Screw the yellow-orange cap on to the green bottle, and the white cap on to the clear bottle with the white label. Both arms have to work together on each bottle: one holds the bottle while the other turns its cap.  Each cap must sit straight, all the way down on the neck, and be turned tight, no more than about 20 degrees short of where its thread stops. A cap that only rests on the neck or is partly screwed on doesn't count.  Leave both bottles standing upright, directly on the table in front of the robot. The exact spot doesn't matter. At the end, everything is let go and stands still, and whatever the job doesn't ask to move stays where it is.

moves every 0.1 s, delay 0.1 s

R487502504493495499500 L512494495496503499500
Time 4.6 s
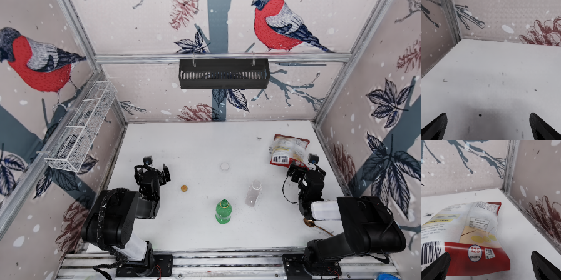C550 R608690379532524591594496467096 L436697380478533592597501523096

R474504508486491498500 L525488490491506499500
R463502512482488497500 L534481485488509498500
R458500513481486497500 L537479484486509497500
R468507507482489497500 L525493484484506498500
R469513503481490497500 L525502479480506499500
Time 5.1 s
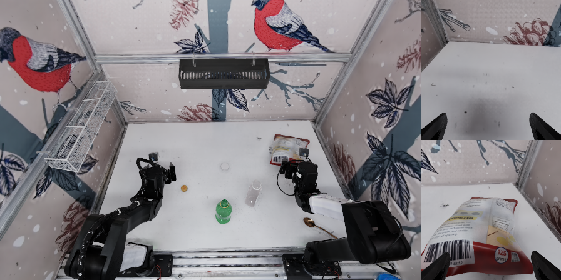C550 R598690384522536590597491480096 L447687377489538592599500512096

R467513503480490497500 L526503476478506500500
R466508505483490497500 L526497477481506500500
R465508506483490497500 L529489477483507499500
R465513503481490497500 L527490475482507499500
R465514503481490497500 L527490474482507500500
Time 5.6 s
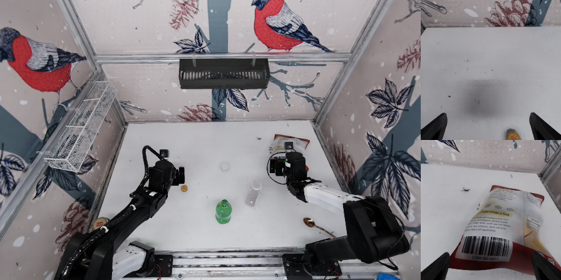C550 R583692387511555583599485497096 L461684370501558582600501499096

R463512503482490497492 L529488472482507500493
R463512502482490497492 L530488470482508500493
R462512502482490498495 L530488470483508500500
R462513501483490498500 L529490469482508500500
R462513500483490498500 L530493468482508501500
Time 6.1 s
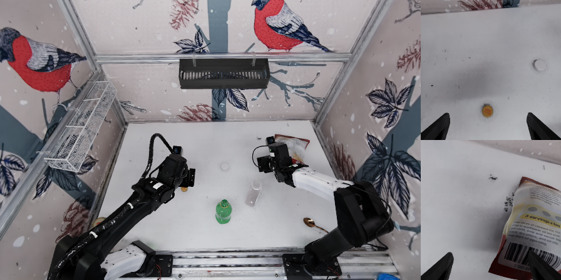C550 R568695390502570571597483514089 L475676361512571570599498485089

R462514499483490498500 L529493468482508502500
R461514499483489498492 L530493468482508502492
R461514498482489498492 L529492468483507503492
R462514497483489498500 L528493468484507503500
R461516495483488497500 L528495467484507504500
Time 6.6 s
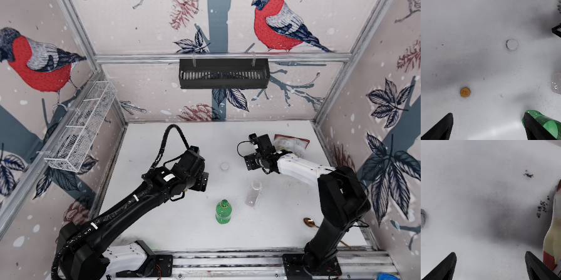C550 R554699392495581559594485529082 L489672352519581555596496473082

R461517494482487497500 L528496467484507505500
R463517493483487497500 L527497468485507505500
R463517493483486497492 L527500468486507506493
R465517490483485497492 L524502468487507507493
R467516491484486497500 L523503471488506508500
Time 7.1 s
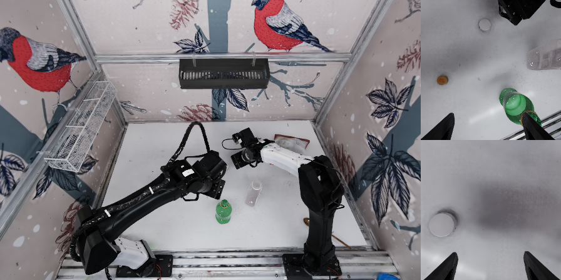C550 R539704394489590543589489544076 L503670341521590539592495461077

R478512489487489498500 L513503479491503506500
R483511488488490498500 L509504482493502506500
R486510488490491498500 L506505484494502506500
R484509492491491498500 L509504486495502506500
R485510491492492498500 L509504487496502505500
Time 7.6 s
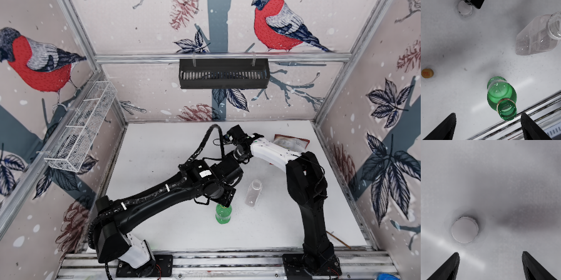C550 R530707394486594531583494555074 L511672334517594529589498455075

R487509491492493498500 L506504489496501505500
R490508491493494499500 L503502491497501504500
R490506493493494499500 L503501492497500504500
R491506493494494499500 L503502492497501504500
R490506493494494499500 L504502492497501504500
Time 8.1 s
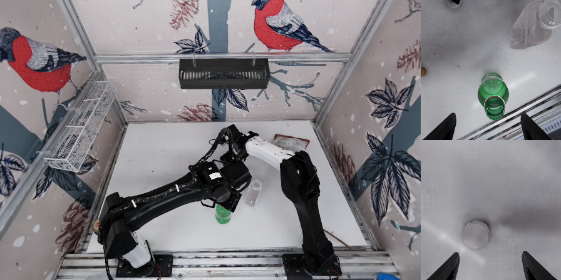C550 R526709393484595525580497560074 L514674331515596526588499452075

R492507491494495499500 L502502493497500503500
R494506492495496499500 L500501495498500503500
R496505493496497499500 L498499496
R497504493497497499500 L498499497
R497504494497497499500 L498499497
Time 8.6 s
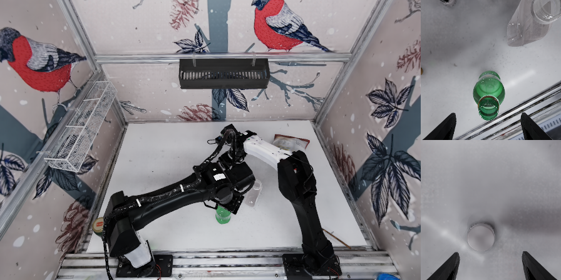C550 R525710393484596522578499563074 L516674330514596524587500450075

R497504494497498499500 L498499498
R497503495497498499500 L498499498
R498502497 L498500499
R500501498 L498500499
hold
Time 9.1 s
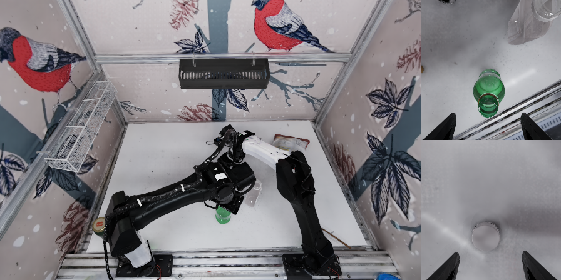C550 R524710392484597519576500564074 L515674329512597523587501451075

hold
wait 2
R497503500 L500504500
R493506500 L500509499
R492509500 L500512500
R492510502 L500515501
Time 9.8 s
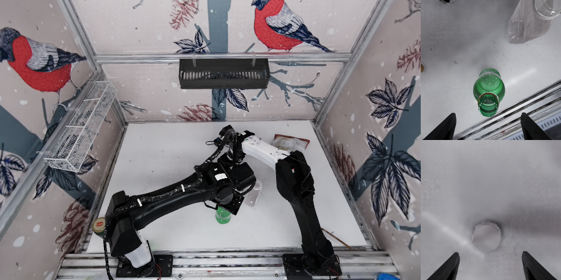C550 R523711391484597518576500565074 L516675329512597523587501451075

R494510504 L500514502
R495509507502502501500 L502513503
R495508508503502501500 L501512503
R495508507503502501500 L501511504
R495507507502502501500 L500510503
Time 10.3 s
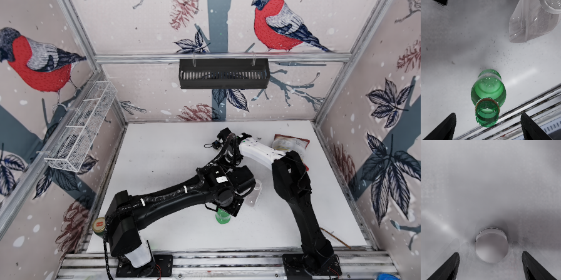C550 R522715391485597517575500566074 L516678329512597523587501451075

R496508506 L500509503
R497507505 L500508502
R497505505 L499508502
R497502505503502501500 L499508501
R497501505503502501500 L498508501
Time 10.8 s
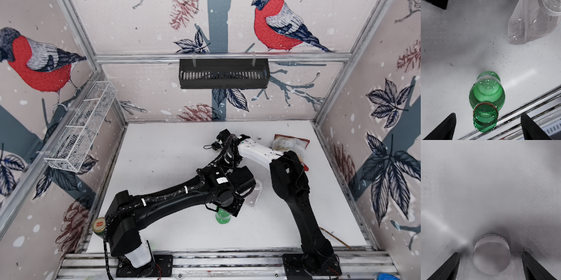C550 R521718391485597517575500566074 L517679329513596523587500451075

R498501504502502501500 L498507501
R499502503 L498507501
R499502502501502500494 L498505501500500500494
R499502502501502500494 L499503501500500500494
R499502502501502500489 L500501501500500500489
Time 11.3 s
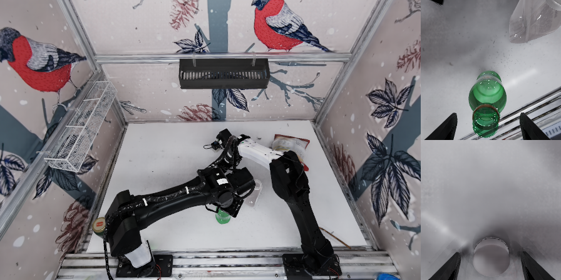C550 R521718392484597518576500566071 L516681329512597523587501451071

R500502501501501500489 L500499501500500500489
R501502500500501500489 L500499501500500500489
R501503499500501500489 L500499501500500500489
R502503499499500499489 L500499501500500500489
R502502499500500499489 L500499501500500500489
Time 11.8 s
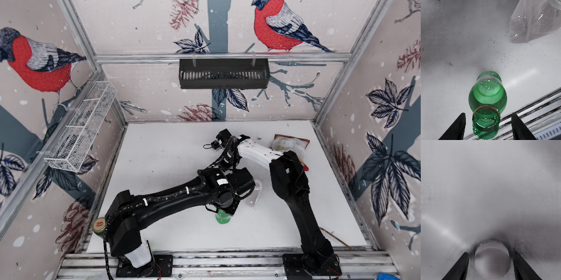C550 R520718393483597519576500565051 L516681329512597523587501451051

R501500500500500499489 L500499500500500500489
R501500499500500500489 L500499500500500500489
R501500499500500500489 L500499500500500500489
R501500499500500500489 L500499500500500500489
R500500499500500500494 L500499500500500500489
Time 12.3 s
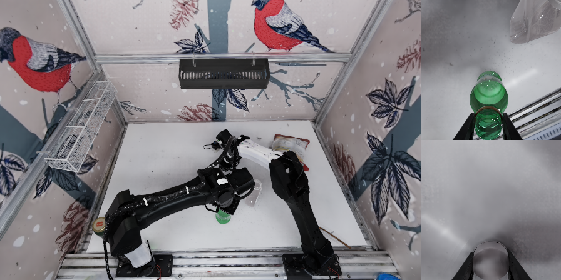C550 R520718393484597519577500564039 L516681329512597523587501451028

R500500499500500500494 L500499500500500500489
R501500499500500500494 L500499500500500500489
R501500499500500500504 L500499500500500500494
L500499500500500500494
R503495497 L496491501500500500494
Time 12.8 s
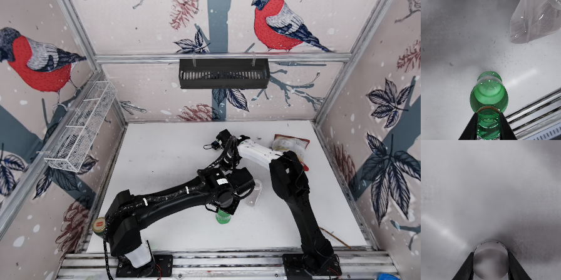C550 R520718393484597520577500564039 L516681329512597523587501451024

R507490494 L492484501500499500504
R518490486 L478481502500498500500
R529489478 L465482502500497499500
R527489480 L467486500
R523491485 L462491498500498499500
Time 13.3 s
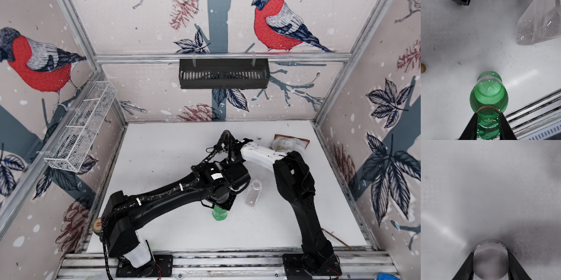C550 R524718387484597519576500564039 L511677332511597524589501454024

R522494491 L460498497499499500500
R524496490 L459503497498498501500
R520498494 L457502498
R513499499 L457500498499499500500
R508501501 L457501498499499500500
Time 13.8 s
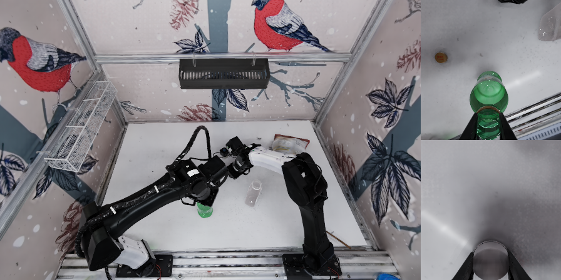C550 R530718382483596520577500564039 L493675334510597524591501459024

R508501500 L457503498499499500500
R509501500 L461505497499500499500
R509501500 L465507496499500500500
R509501500 L478505495
R509501500 L484507495
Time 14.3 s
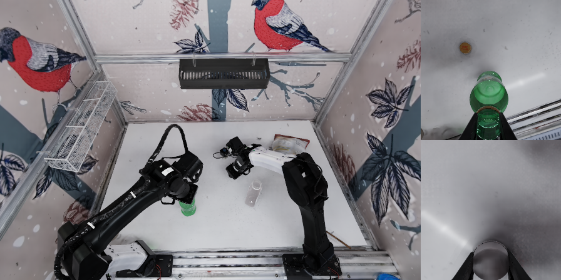C550 R530718382483596521577500564039 L479676335508597525593501464024

R509501500 L486509496
R509501500 L485510496499501499500
R509501500 L489508498
R508501500 L493506498501501497500
R509500500 L494505499502501497500
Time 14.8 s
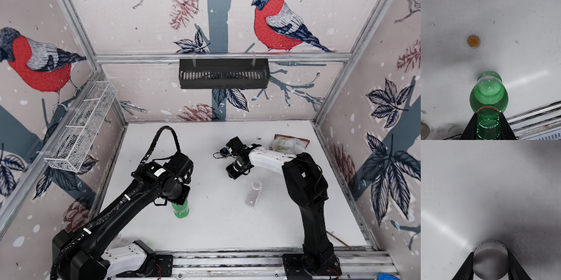C550 R530718382483596521577500564039 L472679335507597523593502464024

R508501500 L496504499502501497500
R509501500 L499505499502501497500
R508501500 L502508499501502497500
R508501500 L502509499501501498500
R508501500 L502506499
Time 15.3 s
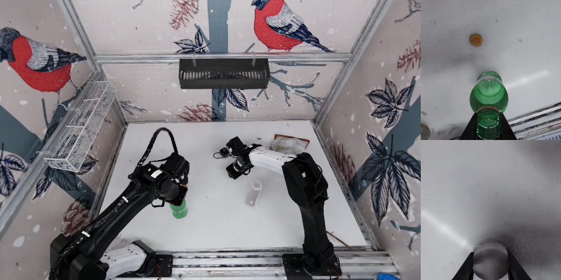C550 R530718382482596520576500565039 L470680335507597523593502464025

R508501500 L502503499502501498500
R508501500 L502502499502501497500
R508500500 L502502499
R508501499 L502502499
R508501499 L502501499
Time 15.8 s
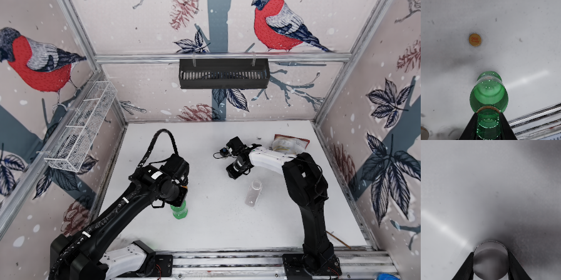C550 R530718382482596520576500565039 L470681335508597523593501463025

R508501500
R508501500
R508501500
R508501500
R508501500
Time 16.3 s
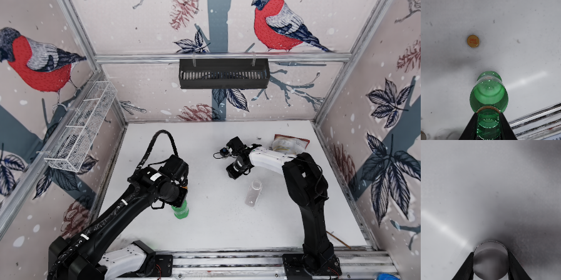C550 R530718382482596521576500565039 L471681334510596524593500463025

R508501500
R508497499498500499490 L499500500500500501522
R508494500 L499500500500500501522
R507494500 L499495498499500501515
R507494501 L498490496
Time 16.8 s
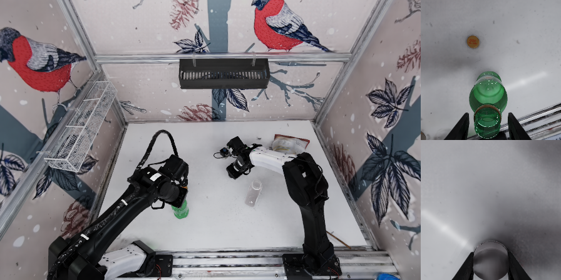C550 R530718382482596520576501565039 L471681335510596525593500463045

R507494501 L497484495
R507494501 L498477495
R507494501499501498522 L498476495
R507494501499501498522 L497478494
R506489500500501498517 L501483494502501500500
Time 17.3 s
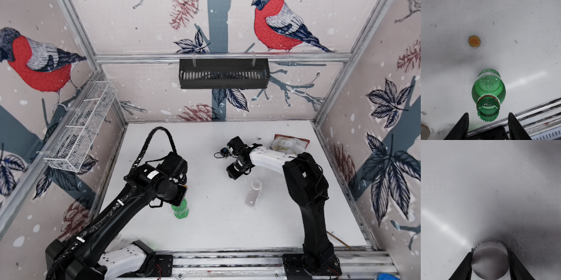C550 R532718382483597518576501565059 L471676334510596524593500463046

R503483500 L506485495504502500500
R501477499 L512487497507503499500
R500471499 L517487501510503498500
R498466502504500503500 L522489505514503497500
R495463505505499504500 L525491509516503496500
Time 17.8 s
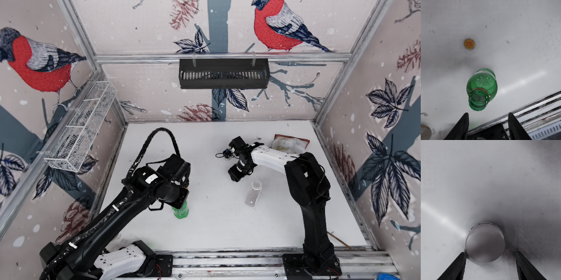C550 R535717379487598514576501565060 L474673331513595529590501457046

R493465507506496504500 L529497511518502495505
R492468507505492503500 L530501512519501495505
R492472507505486502500 L534503514521501493507
R492473507505481502500 L536502516522500492505
R492476507505477502500 L538501517523499490507
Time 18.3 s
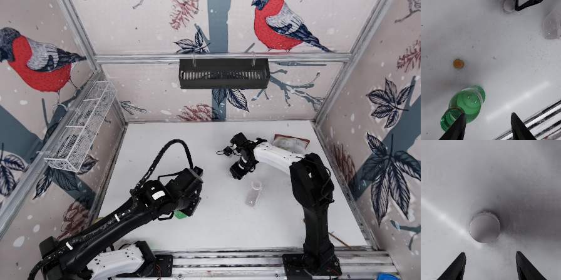C550 R536711379488598514572499569060 L485675331520587544586506449053

R491478507504474502500 L540501517524499489505
R490481506503471502500 L542502517525498487507
R489485506503469502500 L543502517525497486505
R489492504502468501500 L544501516525496485508
R489498502500468500500 L545501516525496484505
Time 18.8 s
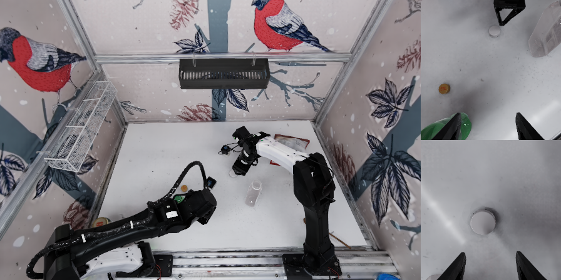C550 R537705382485598513545495589060 L500683333531571563583512446066

R489502502499468499500 L545501514525495483507
R489502502500468500500 L545499513525494482505
R489501502500468499505 L545498511524494481508
R488501501500468499505 L544496509523494480505
R487502502500468498505 L543495508522493479507
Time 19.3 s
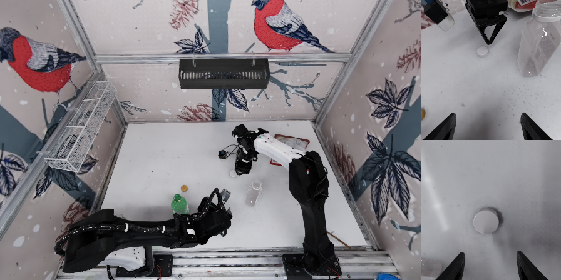C550 R537706383486599507514495599063 L514692334537553577584517448076

R487503500500468497500 L542494506522493479505
R487505498499469496500 L540494504521493478508
R488505498499469495500 L536494502520493478505
R489504498500477496500 L525488502515494481500
R489505496500478495500 L523485501513494481505
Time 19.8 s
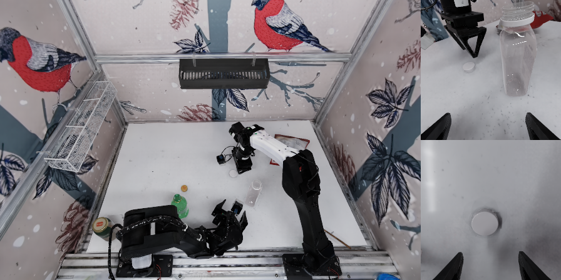C550 R536707385490599502478496598066 L528702334540529587587517455086

R488504494500480495500 L523482501512494481505
R487504496500480495500 L524489499511495483500
R488504497499485497500 L517493498508496487500
R489504496499486497500 L513492498507497488505
R490504496499488497500 L512491498506497489505
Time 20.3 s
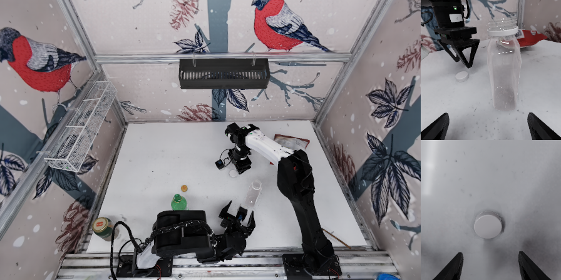C550 R535708385495600500462498592066 L535701334540515591591510459092

R490504496499488497500 L512496498505497491500
R488504496499489497500 L511499497505497492500
R488505496499489497500 L510500497504498493500
R489505496499490497500 L510501496504498493500
R490505495499490498500 L509501496504498494500
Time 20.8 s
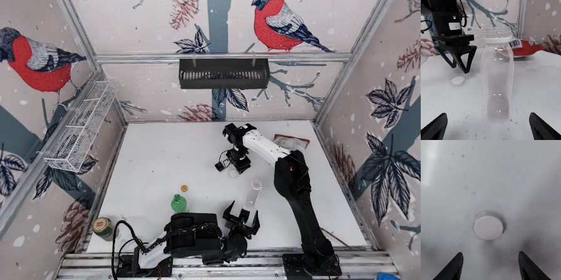C550 R534709385500600499451501587066 L538701334538506592592505461095

R490503495499493499500 L507500496503499495500
R490502496500495500500 L504500497502499496500
R490502496500496500500 L502499497501499497500
R490502496500496500500 L502500497
R489502496500497500500 L502502497
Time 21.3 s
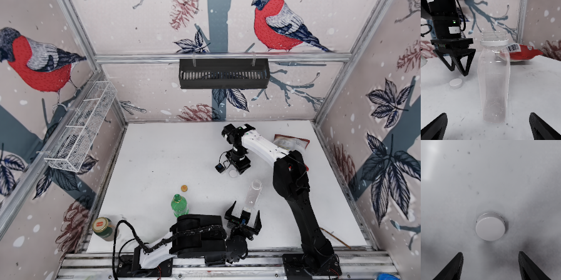C550 R534709384501600499448501585066 L540700334538503593593503462095

R490502497 L502502497
R494502498 L502502497
L501502499
hold
hold
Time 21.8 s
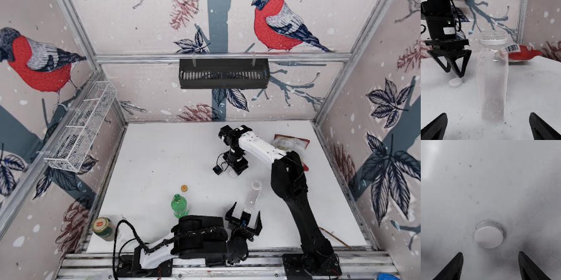C550 R532710383501600499446501584066 L540701333537502593593502463095

hold
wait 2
L506504508
L512506516
R498504497 L518509526
R496507495 L519511536
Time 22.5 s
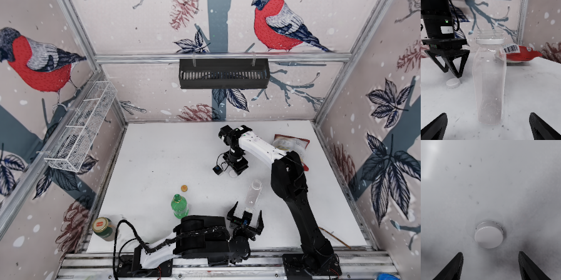C550 R532710383501600499446501584066 L542701335537501593593500463095

R497511495 L517512537501502502500
R496513496 L516512533501503503500
R495511498 L514510523500504504494
R494510500 L512506517500504503494
R494510500 L509504511500503503490
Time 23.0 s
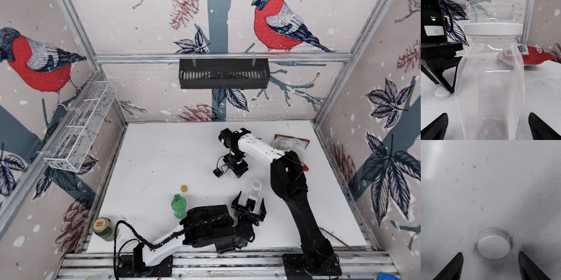C550 R532714382502600497446503584066 L547704349535500594594499465092

R495510500 L507505508499503503493
R495510500 L504506505499502503491
R495509500 L502505504499502503494
R495508500 L502504504
R496508499 L501504504
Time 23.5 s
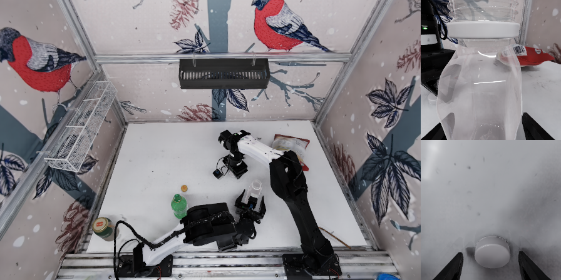C550 R532717382502600499446502584066 L549704350536500593593500464078

R497507498 L501504504
R497506498 L501504503
R497505498 L501504503
R497504499 L501502501
R497504499500500501460 L501502500500501501460
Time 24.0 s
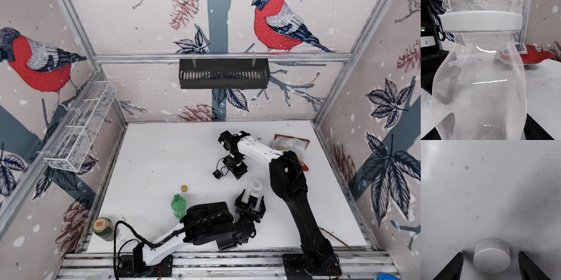C550 R532718382501600499446502584066 L550705351537501593593502463078

R497503498500500501460 L500501500500500500460
R497502498500500501460 L500500500500500500460
R498502499500500501461 L499500500500500500460
R498502499500500500461 L499500500500500500462
R498502499500500501461 L499500500500500500462
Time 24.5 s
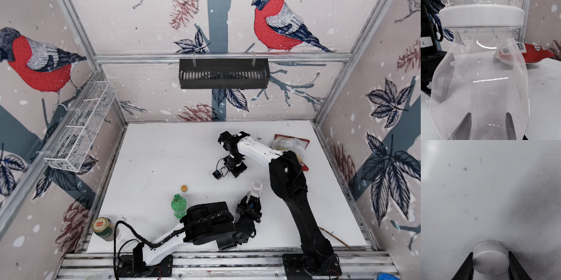C550 R531718382501600499446502584039 L550706351538502593593502462040

R498502499 L499500500500500500462
R498495499
R498488499
R501474493499498500490
R504461488499497500490
R507448484500495501490
R510438483501494502490
R512432481502492503490
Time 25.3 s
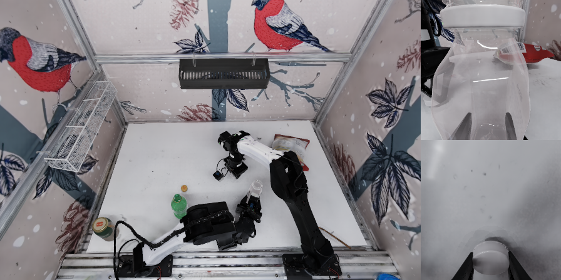C550 R532714379503600496445505583039 L550705351538502593593502462039

R514435477502490502490
R513452479500491501490
R514457476499490500490
R516458474499489500490
R518453471500488501490
